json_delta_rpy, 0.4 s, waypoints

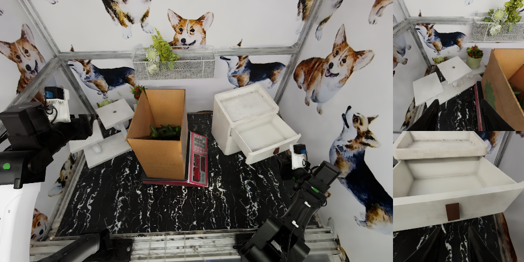R 270 -417 204, 93 15 -34, 16 -99 1, 39. L 299 304 444, 93 0 -38, 0 -100 0, 59. Camera -122 -47 854, 65 -2 -76, -4 -100 -1

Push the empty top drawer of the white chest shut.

{"right": {"position": {"x": 40.0, "y": 5.0, "z": 3.2}, "rotation": {"roll": -0.5, "pitch": -0.5, "yaw": -2.7}}, "left": {"position": {"x": -0.1, "y": 0.0, "z": 0.1}, "rotation": {"roll": 0.0, "pitch": -0.1, "yaw": 0.0}, "grip": 0.64}}
